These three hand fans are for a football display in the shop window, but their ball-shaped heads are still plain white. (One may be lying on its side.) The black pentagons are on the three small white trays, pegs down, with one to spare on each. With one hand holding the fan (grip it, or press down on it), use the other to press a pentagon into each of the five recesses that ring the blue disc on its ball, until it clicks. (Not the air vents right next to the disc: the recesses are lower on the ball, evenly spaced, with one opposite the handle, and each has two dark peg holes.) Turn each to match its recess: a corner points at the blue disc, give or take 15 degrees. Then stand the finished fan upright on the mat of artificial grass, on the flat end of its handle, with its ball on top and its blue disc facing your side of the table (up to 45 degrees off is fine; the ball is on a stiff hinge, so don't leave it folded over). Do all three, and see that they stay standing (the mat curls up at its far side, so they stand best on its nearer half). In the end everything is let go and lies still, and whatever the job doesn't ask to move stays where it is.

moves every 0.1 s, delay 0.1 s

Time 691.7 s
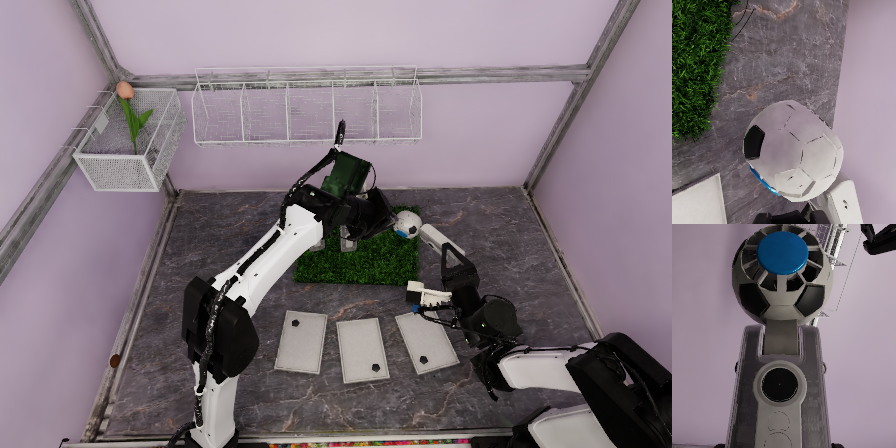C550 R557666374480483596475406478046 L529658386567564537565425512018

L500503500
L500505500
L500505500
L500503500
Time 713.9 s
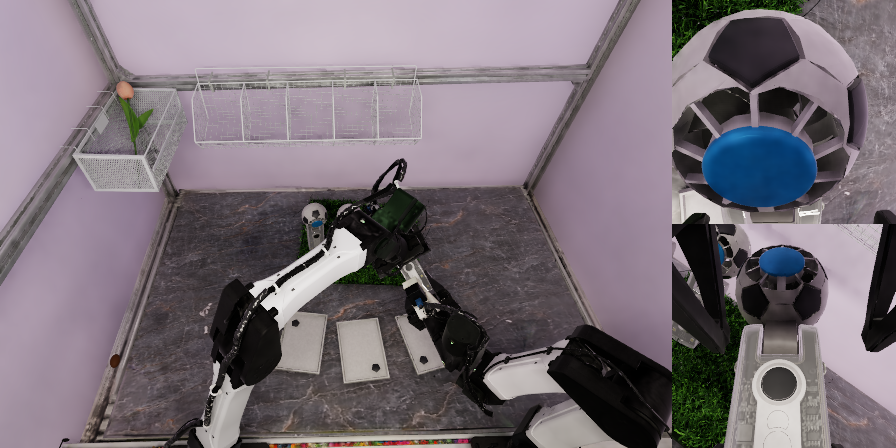C550 R543683366473506596581447526046 L538676376541581542581447523074

L500518507
L500516507
L499517507
L499517506
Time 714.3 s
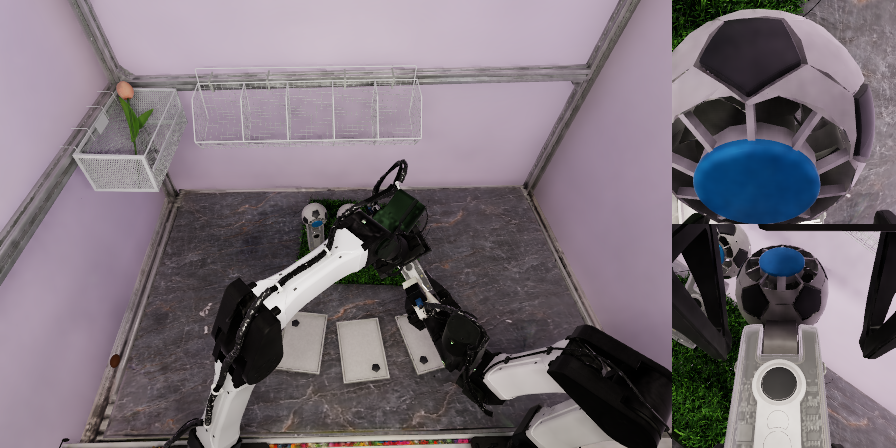C550 R543683366473506596581447526046 L538677376541581542581447523074

L499516505
L499512503
L499507501
L499504499
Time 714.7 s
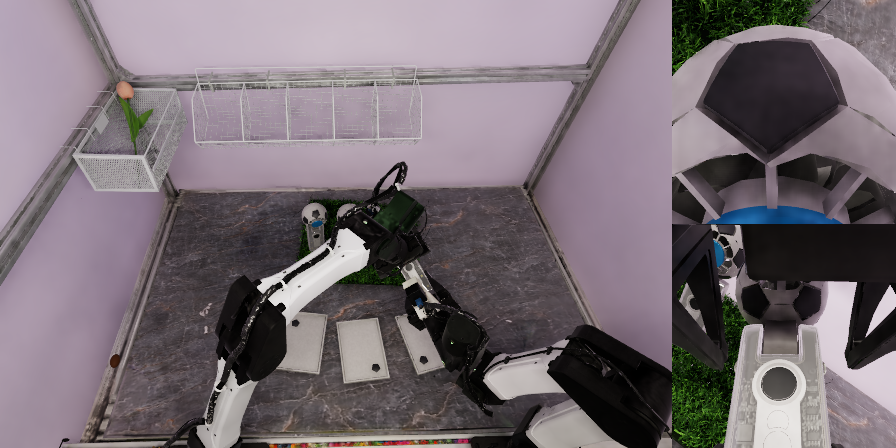C550 R543683366473506596581447526047 L538680378540582541582448524074

L499503499
L499502499
hold
hold
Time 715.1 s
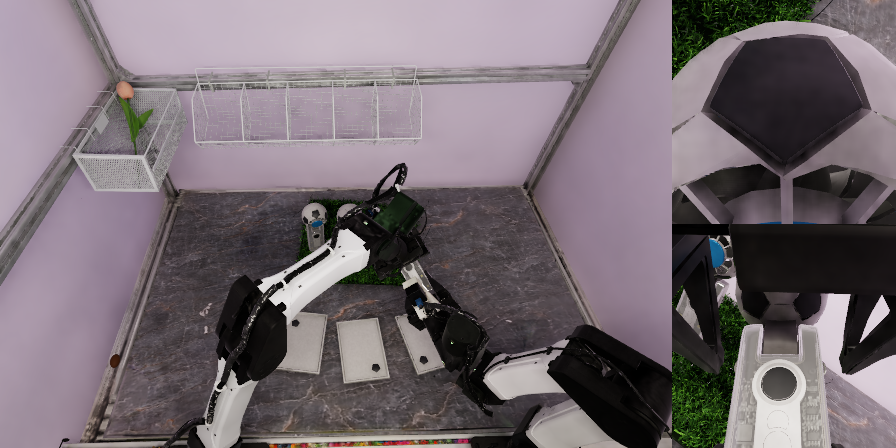C550 R543683366473506596581447526047 L538681378540582541582448524074

hold
L500500500500500500460
L500500500500500500460
L500500500500500500460
L500500500500500499460
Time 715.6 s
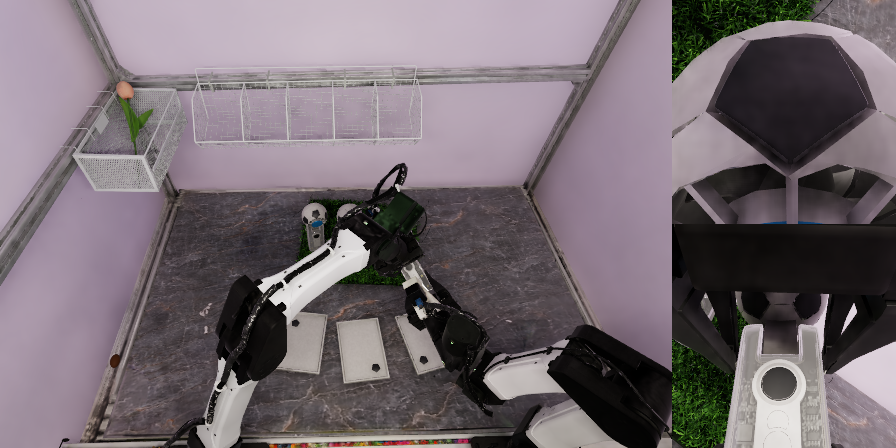C550 R543683366473506596581447526047 L538681378540582541582449524051

L500500500500500499460
L500499500500500500460
R500499499500500501528
R500499499500500501528 L499498499
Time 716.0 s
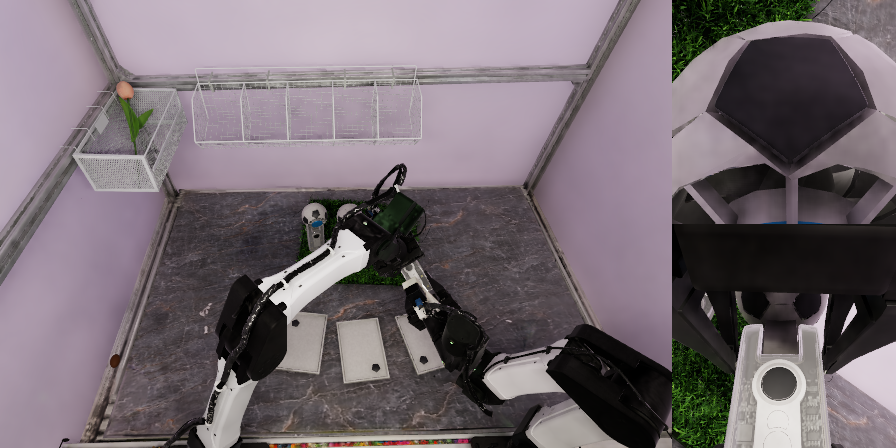C550 R543684366474507596581447526047 L538681378540582541582448524051

R500499499500500501524 L499498499
R501504499 L500497500
R501507498498500498500 L501496501
R501507498498500498500 L501497501
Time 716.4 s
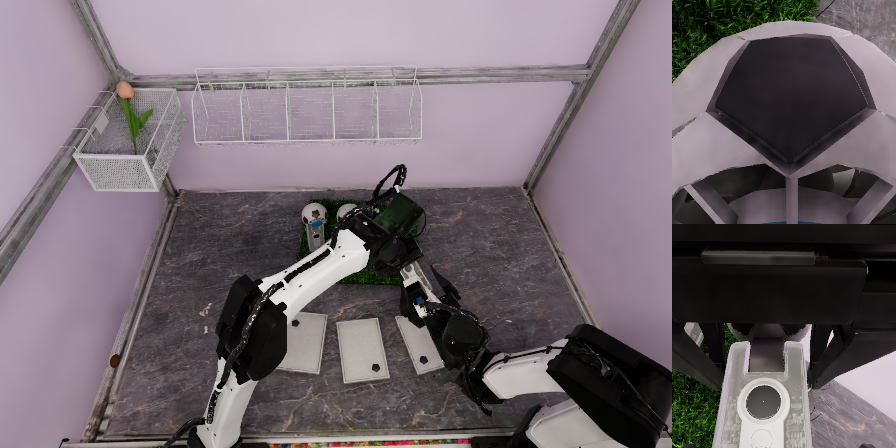C550 R543682367474504596582448524073 L537682377539583540583449524051

R505510491498500498500 L497493509
R509513484498500498500 L492490518502499500490
R518515477498506498500 L491488523509498504490
R523513473499512499500 L491486525515497508490
R524506483500513500500 L493487524520497511490
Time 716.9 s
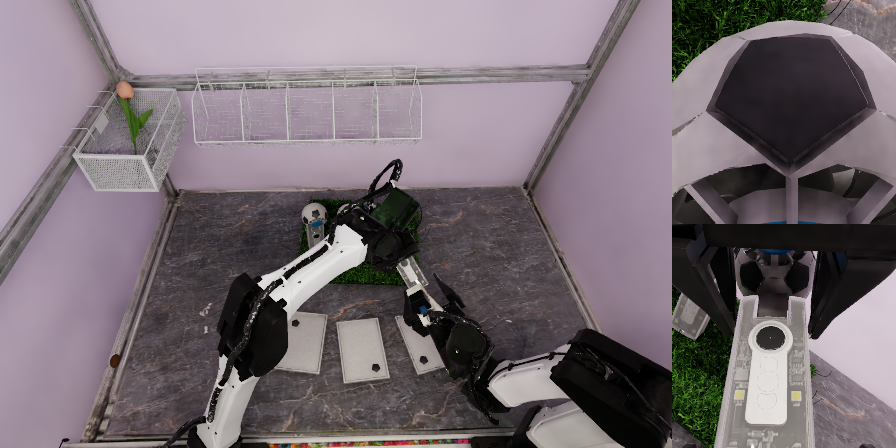C550 R546686361475507597581447524073 L534681382535583544584452524051

R526502494501513501500 L496486527523497512490
R525500501501511501500 L498487530525496512490
R523501502500510500500 L498489532526495513490
R520502502500508500500 L497493533526494514490
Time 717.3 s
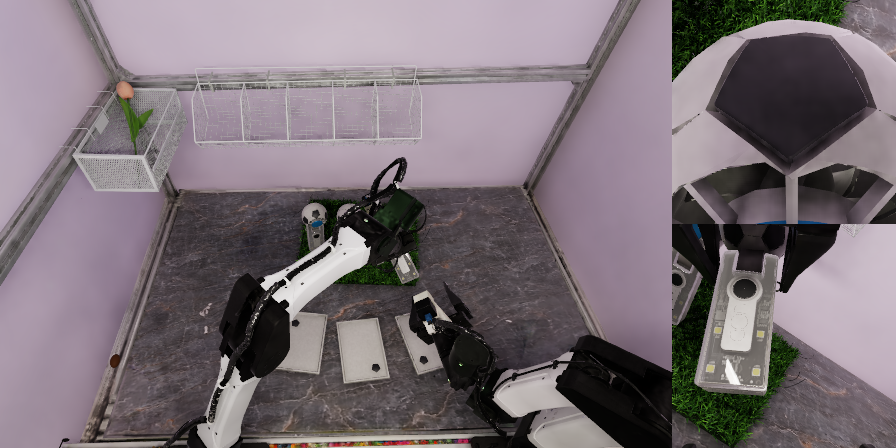C550 R551685359484505599584447516073 L532679389523576560590459517051

R519503502499507499500 L496496533526494514490
R518506502498507498500 L497497533526494515490
R518506501498507498500 L497496533526494514490
R518508501498506498500 L498494533527494514490
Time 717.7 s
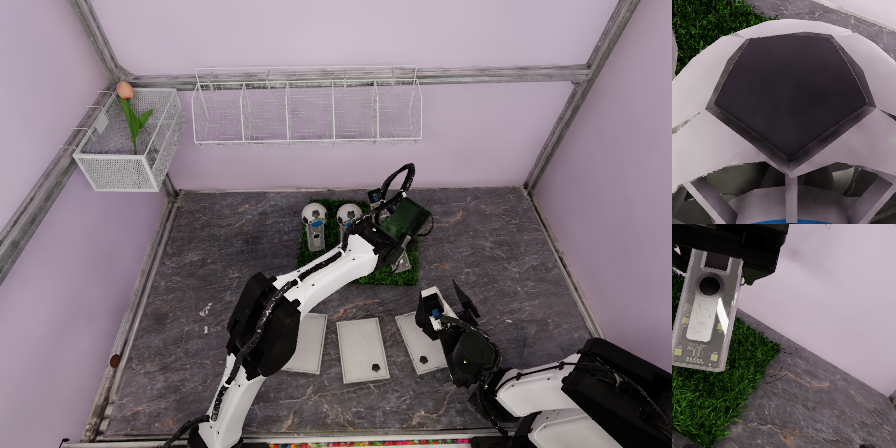C550 R555683360490503599585449510073 L530682397510565575595471512051

R518509502497506497500 L498493531527494513490
R518508503497506497500 L499493530528493513490
R516507503498505498500 L500493529528493513490
R516507504497505497500 L500494527528493512490
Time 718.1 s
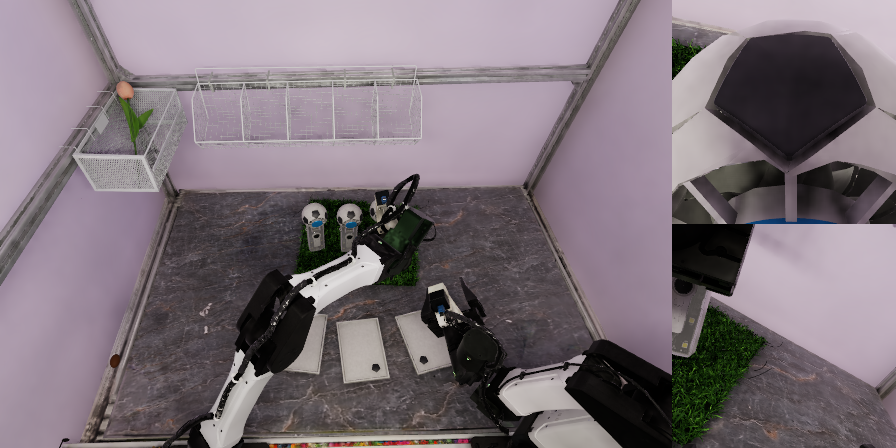C550 R559683362496503600586449505073 L529685406499548588598485510051

R515507504497504497500 L500495525528493512490
R514507504497504497500 L499496520529493512490
R513507504497503498500 L499497516529493511490
R512507505497503497500 L500501509526494508490
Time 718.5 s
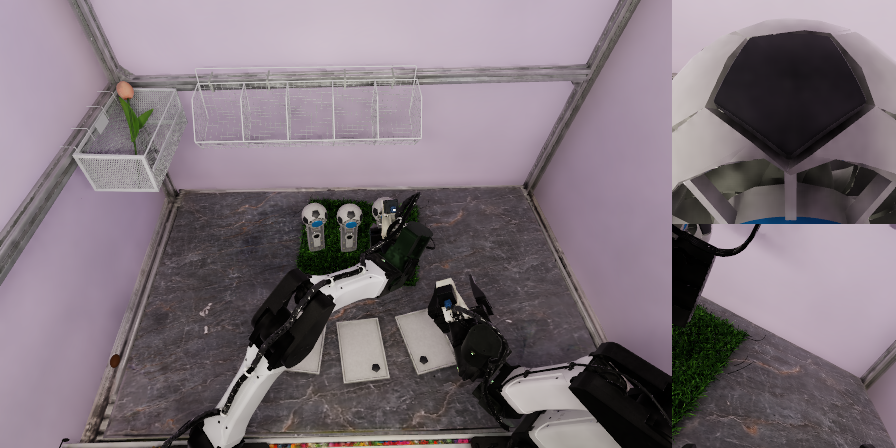C550 R564683364502503600586449500073 L529692412490527596599499511051

R512506505497503498500 L501503505523494505490
R507506503497501498500 L501495501517496501490
R509504506498501498500 L498497501511497500490
R511503509 L498499500506498499490
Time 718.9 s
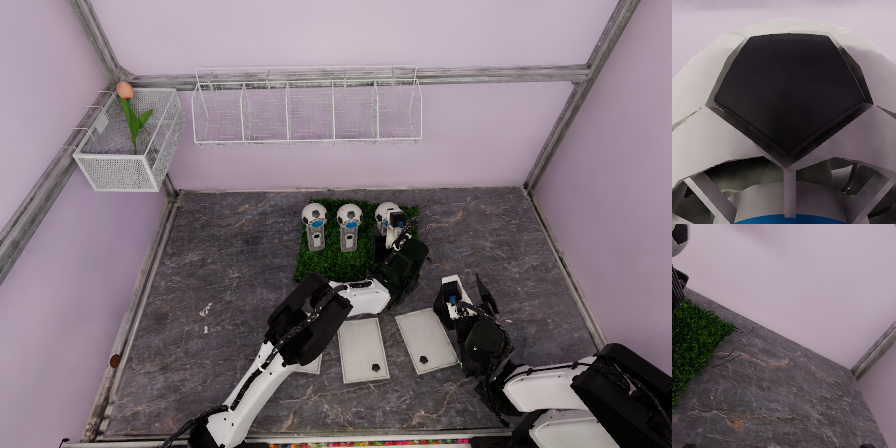C550 R568683365505504600586449498073 L530693413486510599599503514051

R513502510498501498500 L498501500504499499490
R510502509 L498503500503499498490
R505501508498499498500 L498503500
R504501507 L499504500
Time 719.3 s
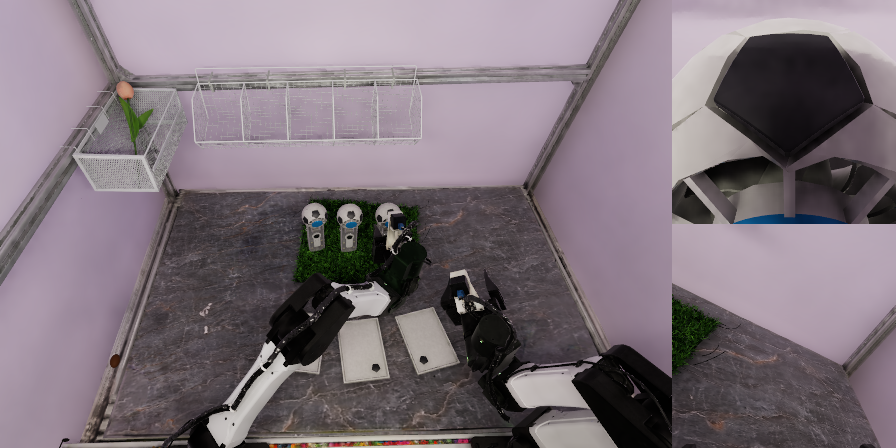C550 R572683368508504600586449495073 L530693413486508599599503514051

R504502506498499498500 L499505500
R505502506 L499506500
R505502506498500498500 L499506500
R503502505 L499506500
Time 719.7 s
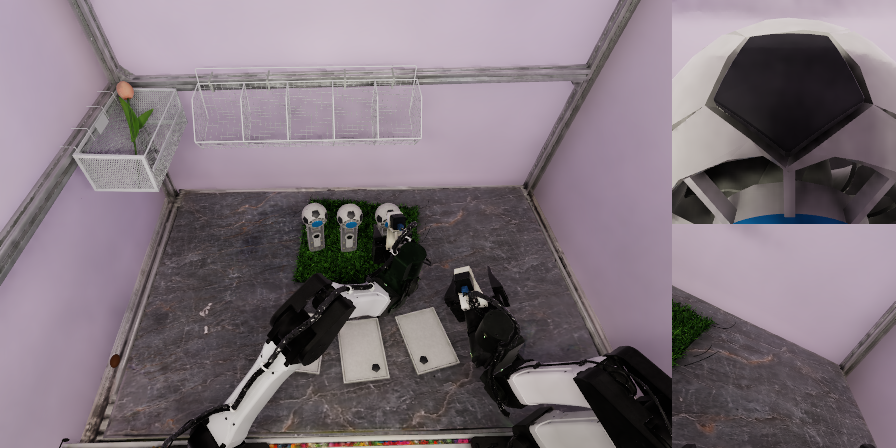C550 R575683369509505600586449495073 L530694413485507599599502515051

R500502504 L499506500
R499503502 L499506500
R499503502 L500506500
R499503502 L500506500
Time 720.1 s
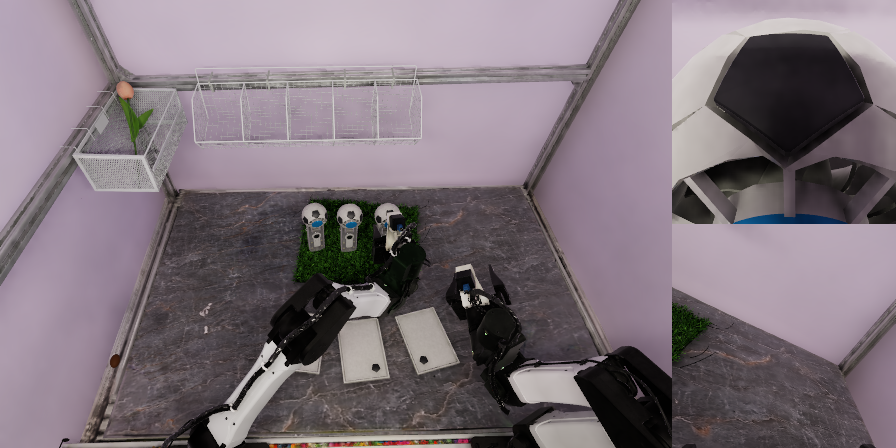C550 R575682370509504600586449495073 L529694413485506599599501515051

R499503502 L500505500
R500503501 L500506500
R500502501 L500505500
R500502500 L500505500
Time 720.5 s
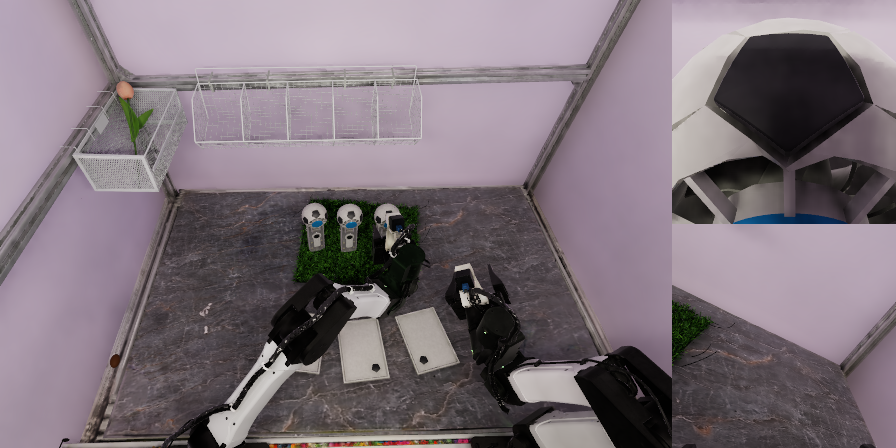C550 R575683370508506600585448496073 L529694413485505599599500516051

L500504500
L500504500
L500504500
L500504500
L500504500
L500504500
L500504500
L500504500
L500503500
L500503500
L500503499
L500503499
L500503499
L500503500
L500503500
L500503499
L500503499
L500503500
L500502500
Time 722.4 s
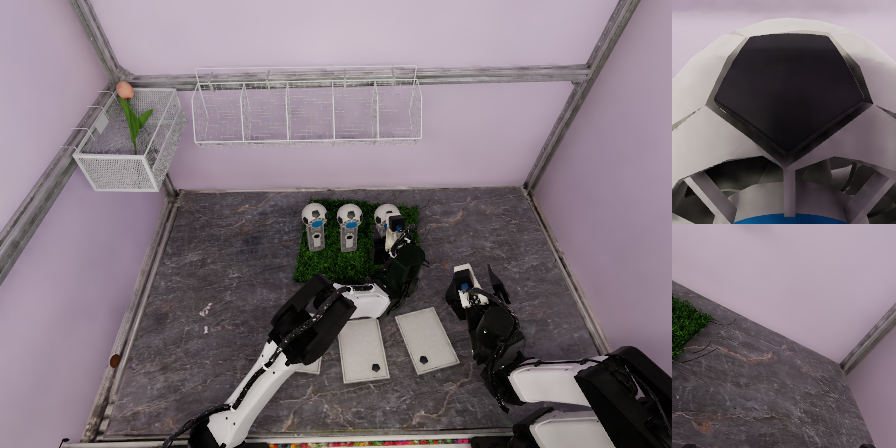C550 R575683370508506599585447496073 L529694413485506599599501515051

L500502499
hold
L500501500
L500500499
L500500500499500501524
L500500500500500501524
L500499500500500500521
L501487501503500497500
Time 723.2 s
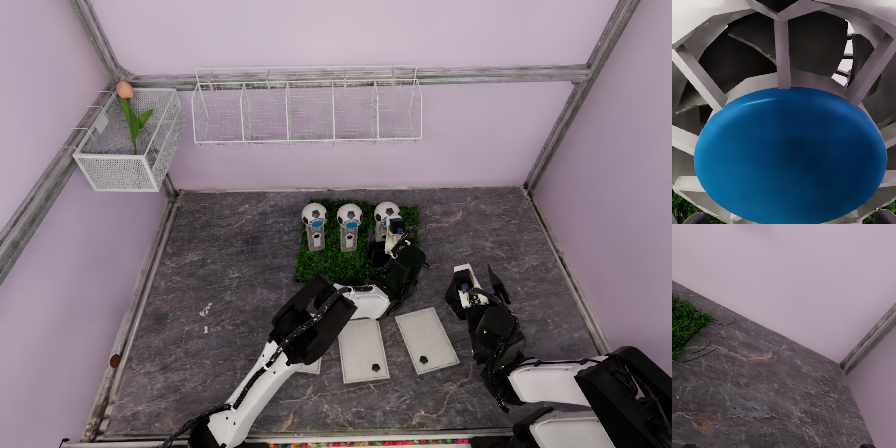C550 R575683370508506599585447496073 L529701413484510598599508515074

L502476502505500494500
L503474502506500493500
L504473494506500494500
L505472486505500494500
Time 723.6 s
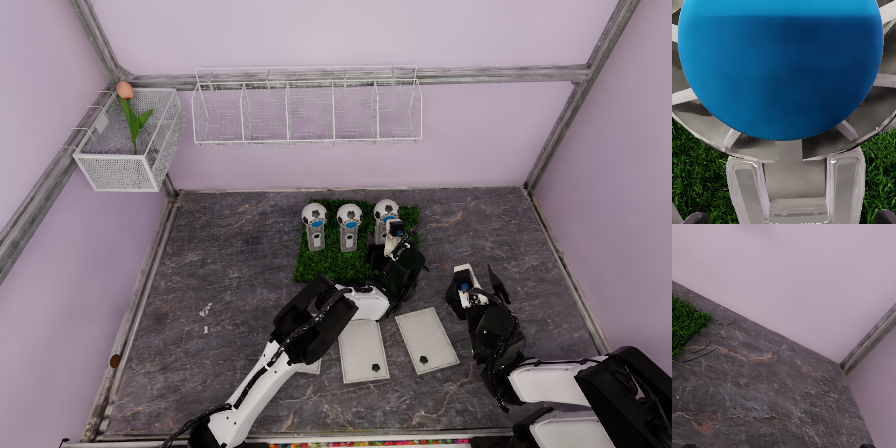C550 R575683370508506599585447496073 L529700413484510598599507515074

L505472473503502495500
L507472461502504496500
L504470457500510495500
L500470459498514495500
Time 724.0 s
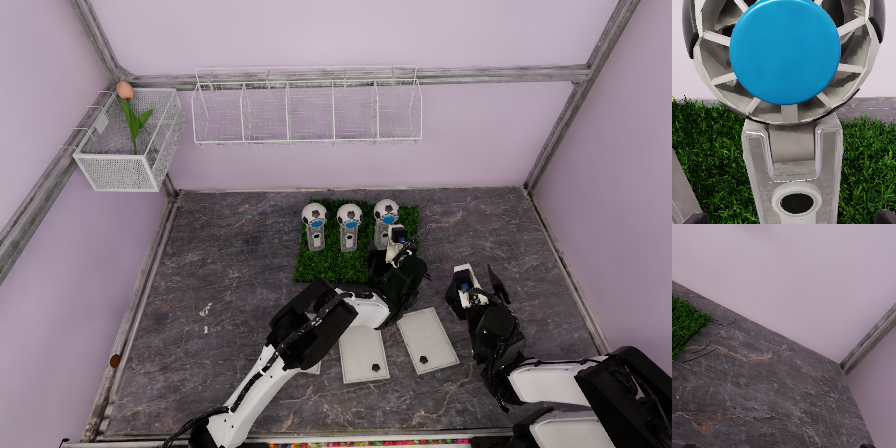C550 R575683370508506599585447496073 L530699405489511599599507510074

L491472467497516495500
L490474475497516494500
L491479481498514495500
L495485490499510495500
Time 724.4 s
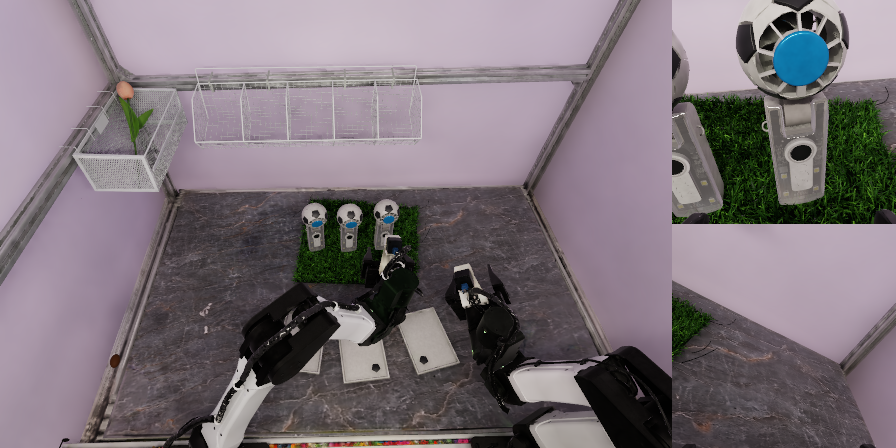C550 R575683370508506599585447496073 L527693392505517598600506494074

L496488492499508496500
L495488493499508496500
L494487491499507497500
L494484493500506496500
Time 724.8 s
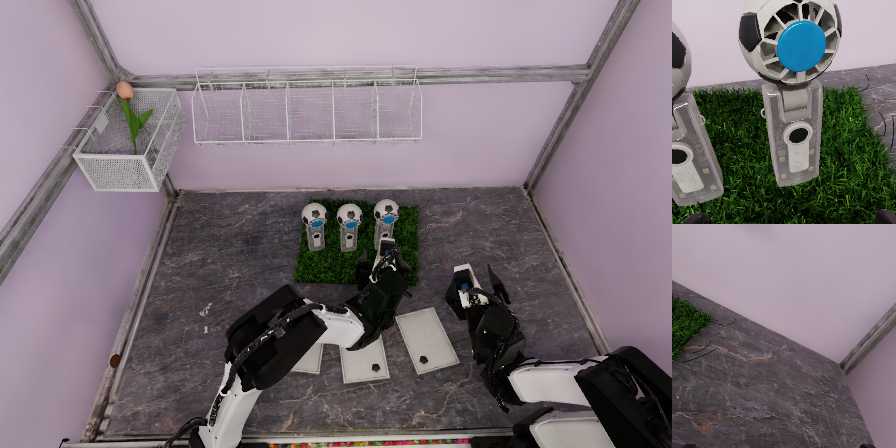C550 R575683370508506599585447496073 L526693389513520597599505486074

L495484494500506496500
L494487493500506497500
L493488493500505498500
L495487495500504498500
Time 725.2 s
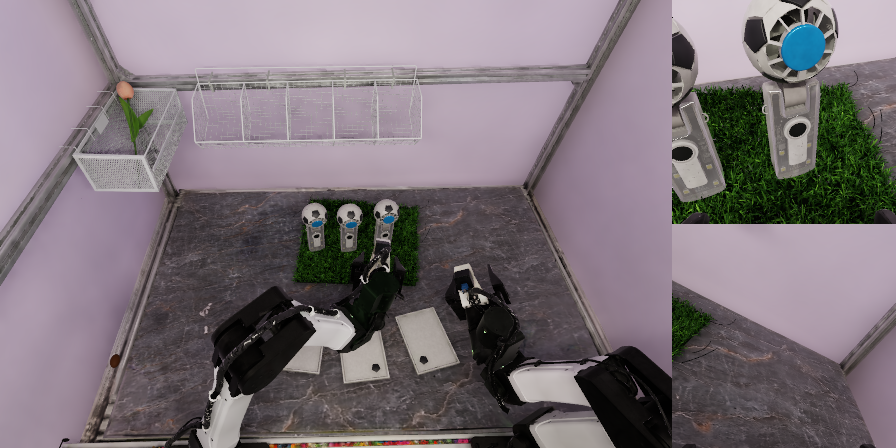C550 R575683370508506599585447496073 L524692387518522596598503481074

L497487497501503498500
L498488499501502498500
L497491499
L497492500
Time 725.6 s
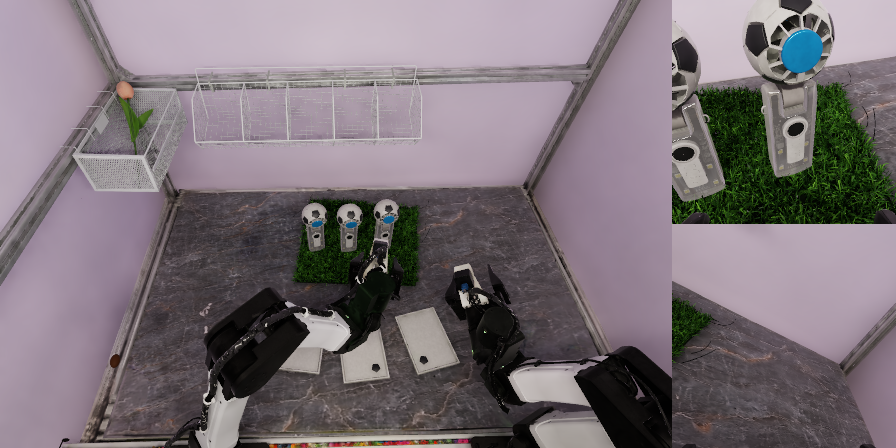C550 R575683370508506599585447496073 L523691386521522595597502478074

L497492500
L497492500
L498495500
L499498500
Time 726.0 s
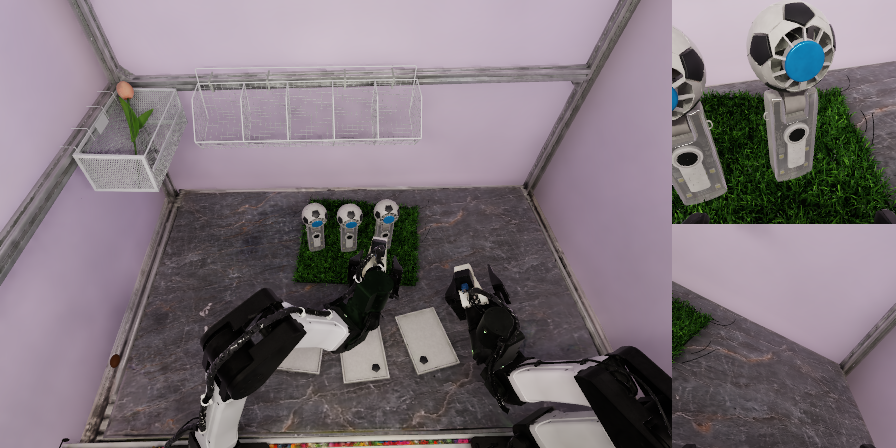C550 R575683370508506599585447496073 L523689386522521595597501478074

hold
hold
hold
hold
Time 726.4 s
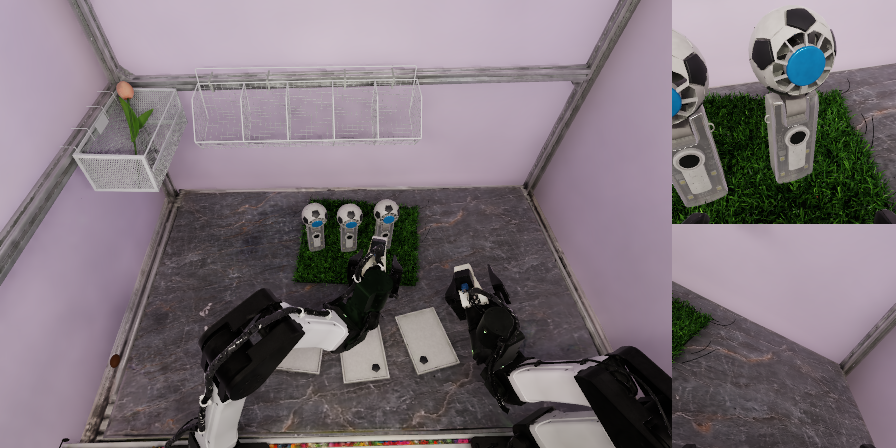C550 R575683370508506599585447496073 L523689386522521595597501478074

hold
hold
hold
hold
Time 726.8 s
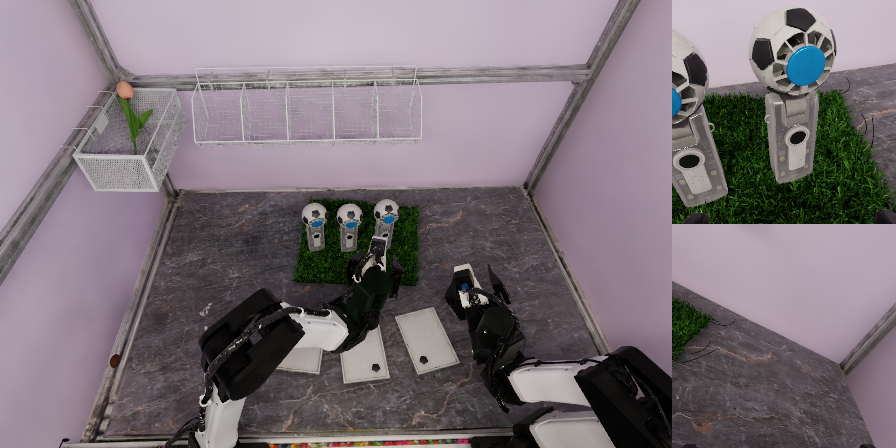C550 R575683370508506599585447496073 L523689386522521595597501478074

hold
hold
hold
hold
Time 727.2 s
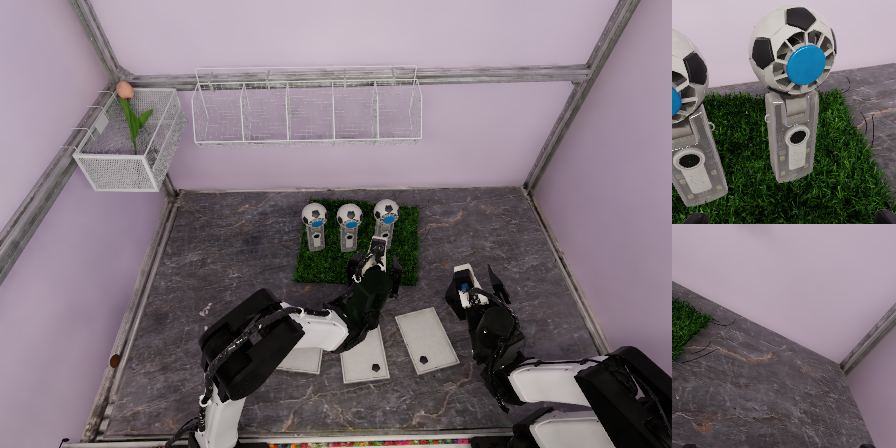C550 R575683370508506599585447496073 L523689386522521595597501478074

done
